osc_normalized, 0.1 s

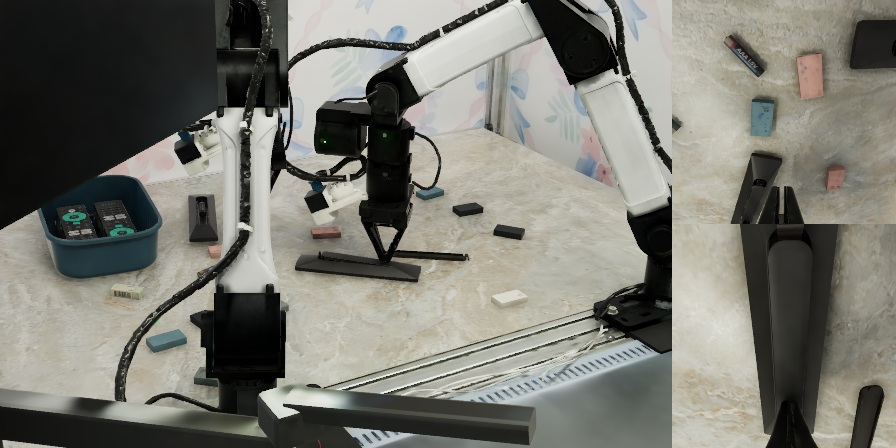R 260 -22 34, 0 0 -100, 77 -63 0, 0. L 372 120 109, 7 -4 -100, 93 -36 8, 0. Camera -829 658 639, 80 -44 -40, -48 -88 1

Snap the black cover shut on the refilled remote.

[0.003, -0.001, -0.001, 0.000, 0.000, 0.000, 1.00, 0.000, 0.000, 0.000, 0.000, 0.000, 0.000, 1.00]
